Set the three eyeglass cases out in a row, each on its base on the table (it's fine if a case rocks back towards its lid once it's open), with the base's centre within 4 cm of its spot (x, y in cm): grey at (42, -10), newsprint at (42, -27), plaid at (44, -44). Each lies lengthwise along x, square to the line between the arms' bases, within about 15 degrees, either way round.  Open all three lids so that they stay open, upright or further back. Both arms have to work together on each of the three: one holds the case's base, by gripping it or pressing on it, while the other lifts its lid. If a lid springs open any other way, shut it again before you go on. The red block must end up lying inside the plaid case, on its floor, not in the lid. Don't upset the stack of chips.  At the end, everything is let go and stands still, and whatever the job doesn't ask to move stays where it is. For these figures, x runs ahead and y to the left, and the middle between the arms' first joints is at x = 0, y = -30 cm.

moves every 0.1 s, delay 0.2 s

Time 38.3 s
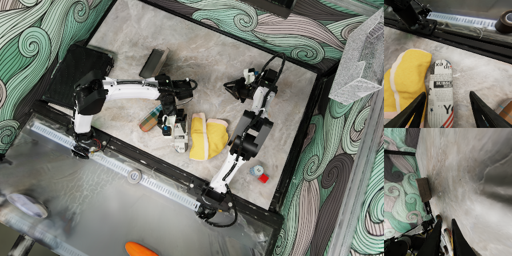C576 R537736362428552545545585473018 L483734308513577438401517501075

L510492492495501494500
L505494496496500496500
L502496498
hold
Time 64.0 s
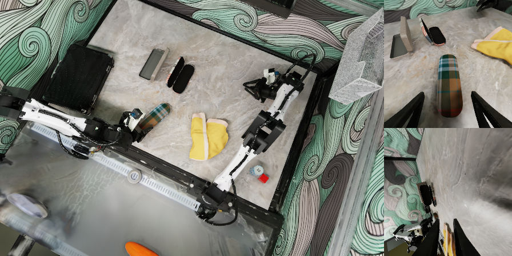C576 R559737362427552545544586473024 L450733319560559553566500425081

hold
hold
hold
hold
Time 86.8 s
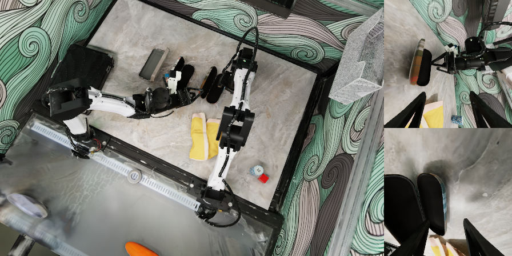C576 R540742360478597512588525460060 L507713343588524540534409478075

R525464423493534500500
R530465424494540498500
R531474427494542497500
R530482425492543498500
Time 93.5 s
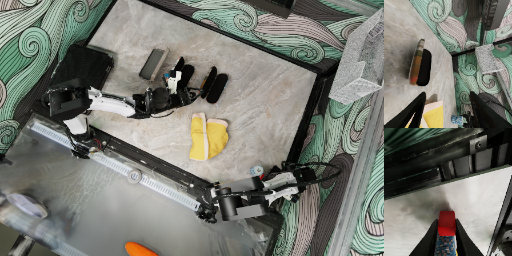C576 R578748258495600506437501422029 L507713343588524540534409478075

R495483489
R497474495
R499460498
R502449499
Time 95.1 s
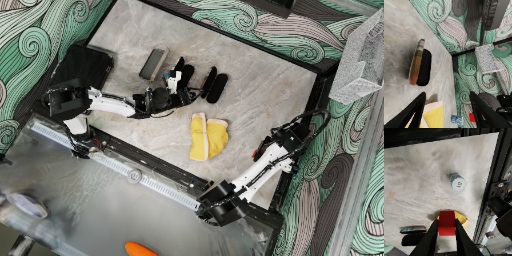C576 R564717282495600502451499413029 L507713343588524540534409478075

R476503576504506499490
R476503577505505499490
R475504577505504499490
R474505577505503500490
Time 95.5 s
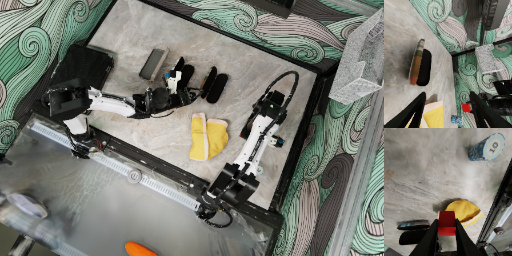C576 R554720304494600499454496411029 L507713343588524540534409478075

R474509576504502500490
R473513574504502501490
R473518571503501501490
R472521569503501501490
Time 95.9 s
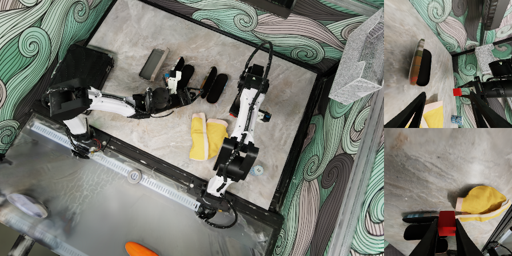C576 R546724328496600500457498410029 L507713343588524540534409478075

R474520564503501501490
R476519556502501502490
R481513539
R486508526499502502490
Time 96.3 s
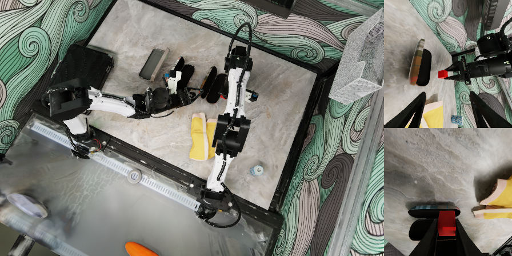C576 R538733350496600502460501408029 L507713343588524540534409478075

R490502510498502502490
R493498503498502502490
R495498497498502502490
R495497498
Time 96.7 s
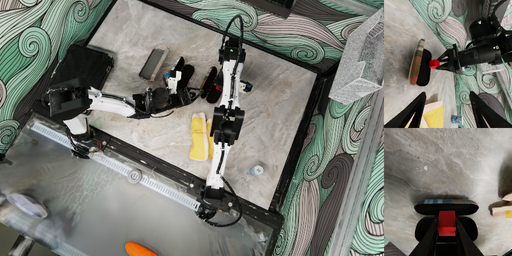C576 R535737360496600504460502408029 L507713343588524540534409478075

R496498499
R496498500
R496498500
R497499501
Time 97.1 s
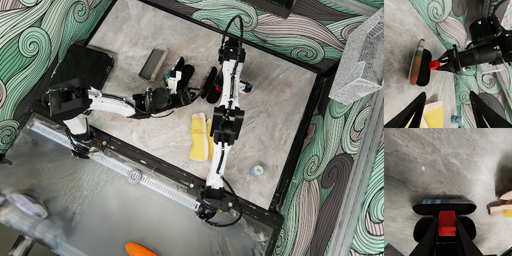C576 R535736359496600502459500409029 L507713343588524540534409478075

R497501500
hold
hold
hold
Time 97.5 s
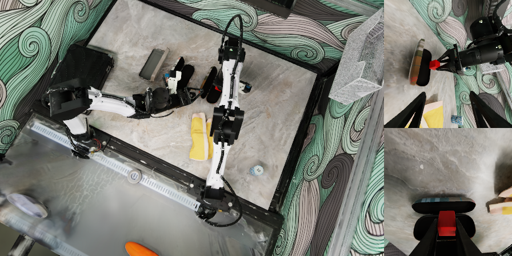C576 R534736359495600502458500409029 L507713343588524540534409478075

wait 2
R500505502500499500490
R499509503500498500490
R499517503
R499522504
R499525503
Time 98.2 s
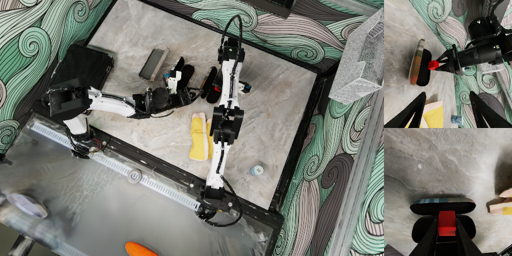C576 R533737359495600501458499409029 L507713343588524540534409478075

R500524503
R500518504503498500490
R500513505503498500490
R500506505503498500490
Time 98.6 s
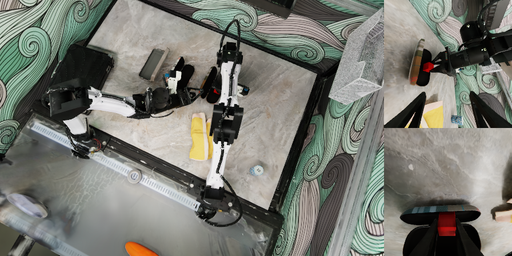C576 R533744358494600499459497409029 L507713343588524540534409478075

R500502505503498500490
R500502503502498500490
R500501502
R500502501
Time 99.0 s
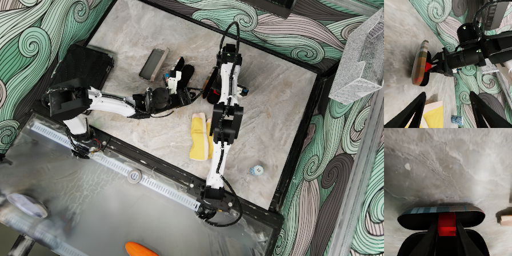C576 R533746359494600501459498409029 L507713343588524540534409478075

R500502501
hold
hold
hold
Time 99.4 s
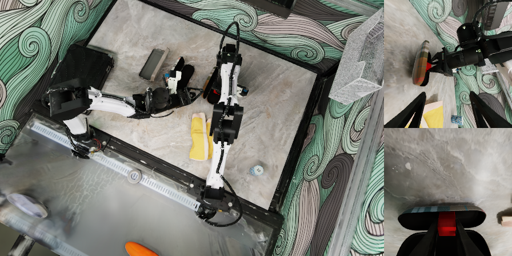C576 R533746360494600501459499409029 L507713343588524540534409478075

R500501501501499500520
R500501500501499500520
R500500500501500500515
R500496501
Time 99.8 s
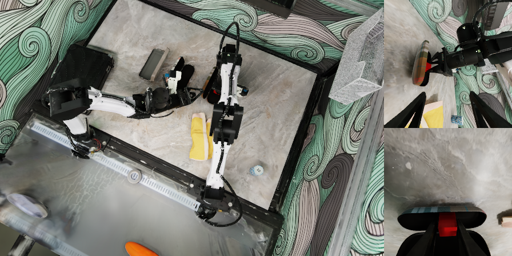C576 R533747360494600501460499408040 L507713343588524540534409478075

R501494502
R501494501
R501485501
R501475501
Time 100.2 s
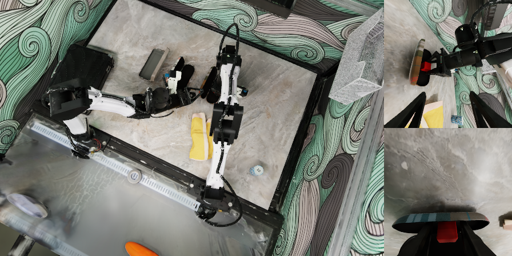C576 R533748359494600501460499408048 L507713343588524540534409478075

R502461500
R503452496
R515452482504500499500
R527457468507500499500
R538467458511500498500
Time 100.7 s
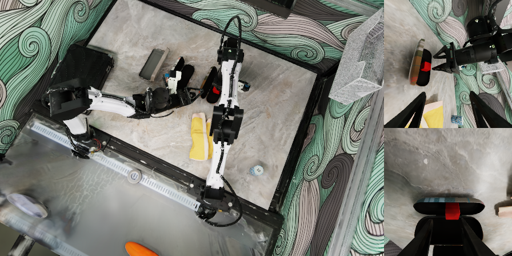C576 R533737362495600507460504408048 L507713343588524540534409478075

R549467469519501498500
R543475484520500497500
R532485496518499497500
R517494505512497498500
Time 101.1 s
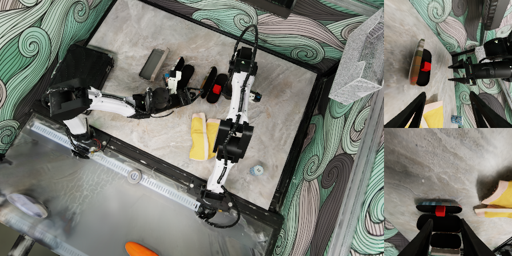C576 R543727347495599513459510409048 L507713343588524540534409478075

R507498508508497499500
R504497508505498499500
R503497505504499499500
R503497503
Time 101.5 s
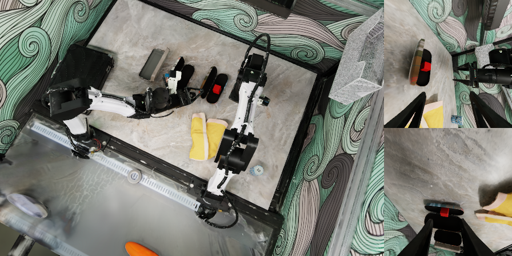C576 R548725346496597523460520410048 L507713343588524540534409478075

R503498502
R502497501
R502497500
R502497500
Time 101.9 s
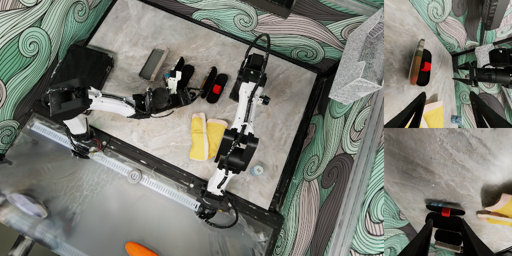C576 R548725347496597525461521410048 L507713343588524540534409478075

R502498500
hold
hold
hold
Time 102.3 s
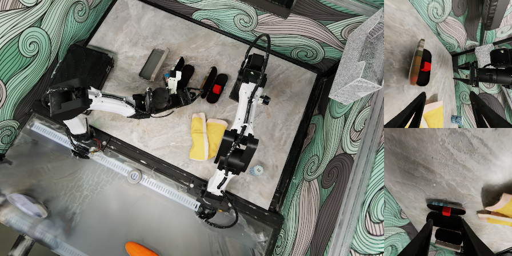C576 R549725347497597526461523411048 L507713343588524540534409478075

hold
hold
hold
hold
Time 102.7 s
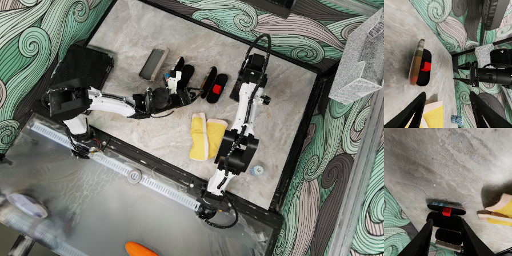C576 R549725347497596526461523411048 L507713343588524540534409478075

hold
hold
hold
hold
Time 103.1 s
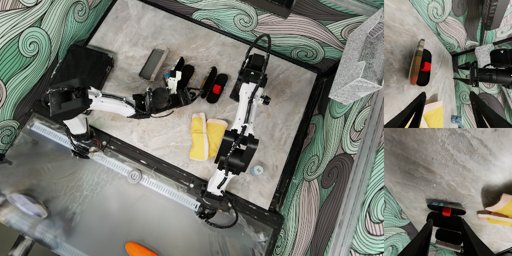C576 R549725347497596526461523411048 L507713343588524540534409478075

hold
hold
hold
hold
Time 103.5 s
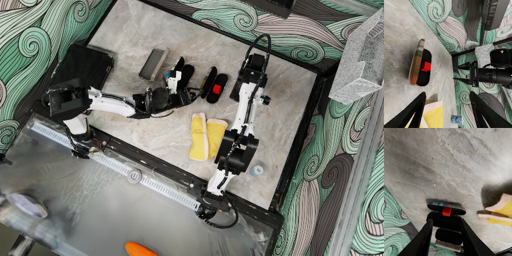C576 R549725347497596526461523411048 L507713343588524540534409478075

done
